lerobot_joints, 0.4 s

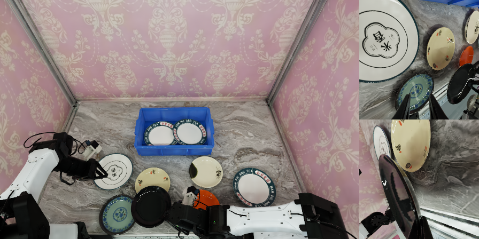R joints 81 67 31 -10 14 103, 86 0 95, 33 63 -71, -32 -63 -71, 5. L joints 13 78 56 -71 35 18, 221 253 131, 8 -57 -81, -12 -82 56, 27. Camera -118 -49 887, 63 0 -78, 0 -100 -1
{"right_j1.pos": 81.3, "right_j2.pos": 67.3, "right_j3.pos": 30.8, "right_j4.pos": -9.5, "right_j5.pos": 13.7, "right_j6.pos": 102.9, "right_grip.pos": 5, "left_j1.pos": 12.6, "left_j2.pos": 78.4, "left_j3.pos": 56.4, "left_j4.pos": -71.1, "left_j5.pos": 35.2, "left_j6.pos": 18.4, "left_grip.pos": 28}

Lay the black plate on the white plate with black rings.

{"right_j1.pos": 73.6, "right_j2.pos": 81.6, "right_j3.pos": 44.7, "right_j4.pos": -7.7, "right_j5.pos": 9.4, "right_j6.pos": 96.0, "right_grip.pos": 0, "left_j1.pos": 31.4, "left_j2.pos": 76.4, "left_j3.pos": 45.3, "left_j4.pos": -84.0, "left_j5.pos": 30.0, "left_j6.pos": 43.5, "left_grip.pos": 29}
